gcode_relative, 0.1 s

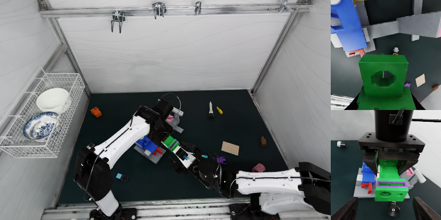R 210 20 192, 77 60 -21, 63 -69 36, 79. L 289 73 171, 20 -24 -95, 65 -69 31, 51. Camera -129 82 875, 64 -2 -77, -4 -100 -1

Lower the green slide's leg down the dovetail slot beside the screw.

T1 G91 G1 X0.0 Y0.0 Z0.0 A0.0 B0.0 C0.0 S80.7
T2 G91 G1 X-2.6 Y-1.1 Z0.1 A0.0 B0.1 C-0.2 S37.7
